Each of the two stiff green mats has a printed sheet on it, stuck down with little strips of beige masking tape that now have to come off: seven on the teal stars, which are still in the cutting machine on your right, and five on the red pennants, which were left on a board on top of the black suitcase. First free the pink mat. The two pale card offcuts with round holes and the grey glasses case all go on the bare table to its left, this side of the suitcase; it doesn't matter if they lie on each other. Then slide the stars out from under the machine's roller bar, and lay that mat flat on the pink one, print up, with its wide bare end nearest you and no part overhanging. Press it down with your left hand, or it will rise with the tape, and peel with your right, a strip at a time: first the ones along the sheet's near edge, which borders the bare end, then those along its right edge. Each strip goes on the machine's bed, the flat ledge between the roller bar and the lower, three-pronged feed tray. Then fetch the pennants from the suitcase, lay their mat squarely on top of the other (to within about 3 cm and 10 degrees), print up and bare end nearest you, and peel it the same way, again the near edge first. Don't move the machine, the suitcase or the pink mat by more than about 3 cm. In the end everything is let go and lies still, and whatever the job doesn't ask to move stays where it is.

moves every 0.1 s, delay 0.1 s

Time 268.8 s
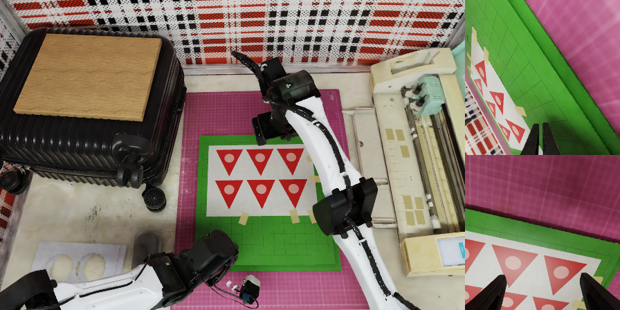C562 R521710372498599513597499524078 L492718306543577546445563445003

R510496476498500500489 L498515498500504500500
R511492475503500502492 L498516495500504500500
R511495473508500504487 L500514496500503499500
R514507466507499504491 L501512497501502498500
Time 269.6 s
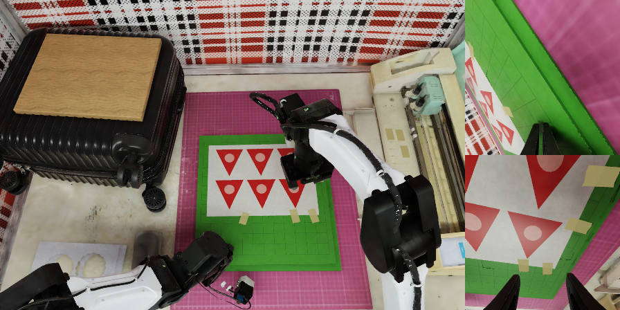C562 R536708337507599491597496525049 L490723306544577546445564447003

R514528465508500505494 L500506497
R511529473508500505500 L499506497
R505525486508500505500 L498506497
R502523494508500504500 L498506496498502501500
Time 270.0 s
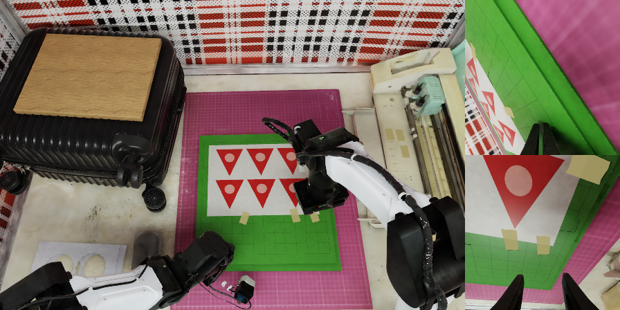C562 R541711323506599489597497525043 L491723307545576547445565448003

R500520499508499504500 L497506496498501502500
R500520498508499504500 L497506496497501502500
R501520497507499503500 L497506496497501502500
R501520496507500503500 L497506496497501502500
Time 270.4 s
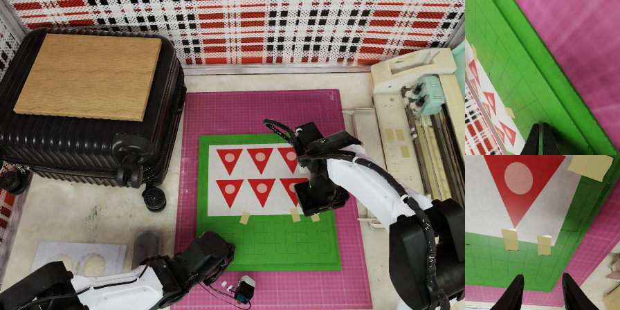C562 R541711324505599491597497525043 L491723307546575547445566448003

R501520496506500503500 L497506496498501502500
R501520497504500502500 L497506496498500502500
R500521498503500502500 L496506496498500502500
R500519499 L496506496498500502500
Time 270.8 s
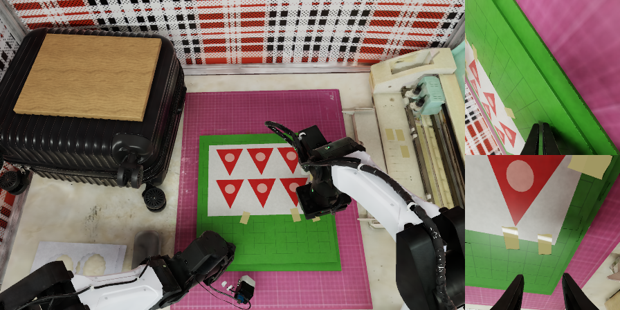C562 R541712323504600495597498525043 L491723307546575547445566449003

R500516500 L496506496498500502500
R499510503 L496506496498500503500
R499505504 L495506497497500503500
R499502503 L495506497497500503500
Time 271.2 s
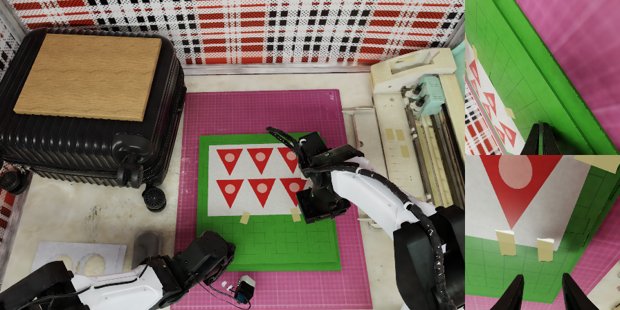C562 R541715323503600496597498525043 L491723307547575547445566449003

L495506497498500503500
L496506496498500503500
R501501498 L496506496497500503500
R501501497 L496506496497500503500
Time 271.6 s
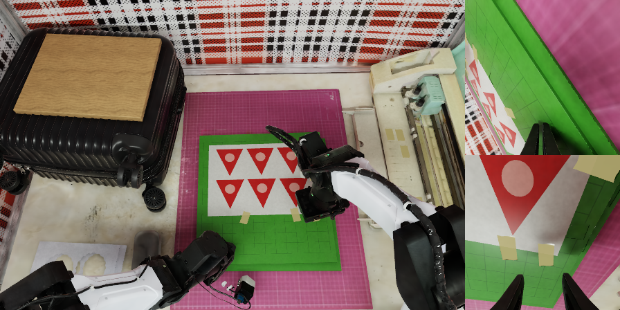C562 R541716324502600497597499525043 L491723307547575547445566449003

R501500498 L495506496498500503500
L496506496498500502500
L496506496497500503500
L495506497497500503500
R501506505501497500500 L496506496498500503500
R501512510502495500500 L496506496497500503500
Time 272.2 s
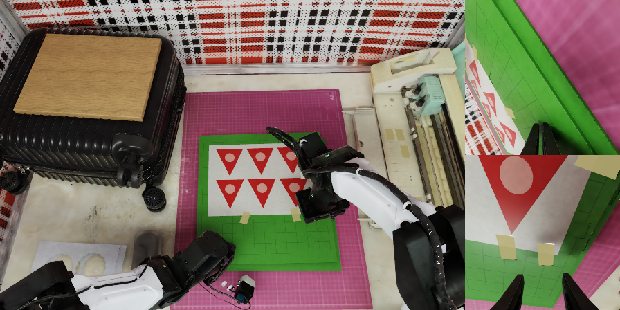C562 R541716323502600497597499525043 L491723307547575547445566449003

R501516509502495500500 L496506496497500503500
R501520506501497500500 L495506497497500503500
R501523501 L496506496498500503500
R501524500 L496506496498500503500
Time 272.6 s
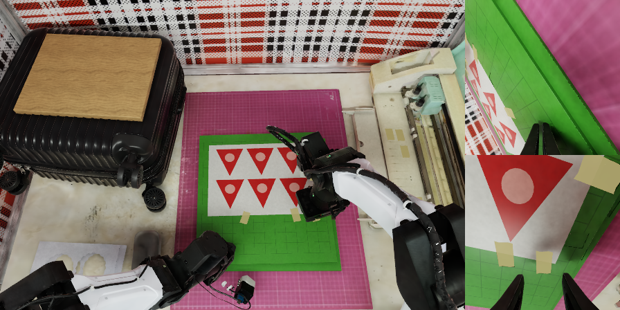C562 R542719325501600500596499529043 L491723307547575547445566449003

R501523500 L496506496497500503500
R500522500 L495506497497500503500
R500518501499499499488 L495506497498500503500
R500515501499499499488 L496506496498500503500
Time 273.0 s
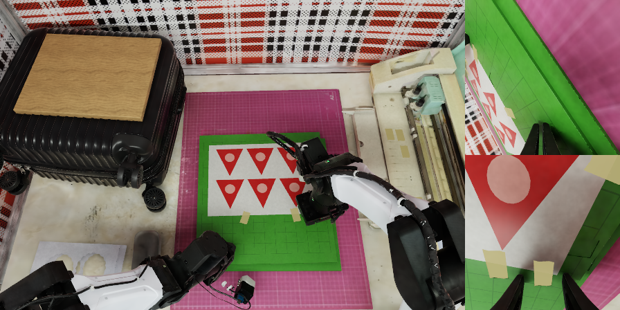C562 R542722325501600499596499529040 L491723307547575547445566449003

R501514501499500498485 L496506496497500503500
R501515499498500498491 L496506496497500503500
R501515499498500498487 L496506496498500503500
R501515498498500498491 L496506496497500503500
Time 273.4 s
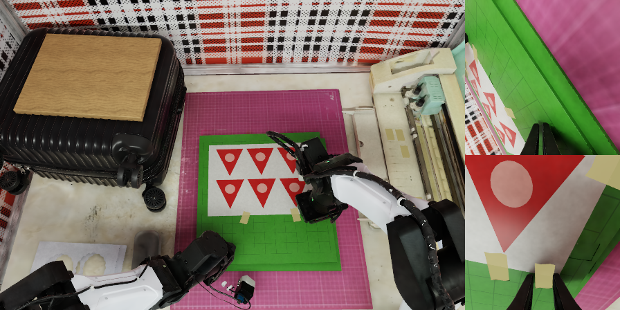C562 R541722325500600500596499529021 L491723307547575547445566449003

R501516498497500498489 L495506496497500503500
R501516497497500498491 L495506497497500503500
R501516497497500498492 L496506496497500503500
R502516497498500498492 L496505496498500502500
